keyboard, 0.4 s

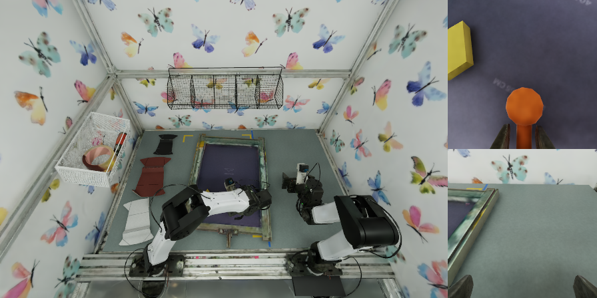R 336 779 474, -4 33 94, 100 0 4, 94. L 39 819 351, -26 84 48, 91 5 42, 26. Camera 870, 0 78 63, 100 0 0

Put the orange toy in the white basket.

L> a60 r73 w23 i1 e3 j2 x26
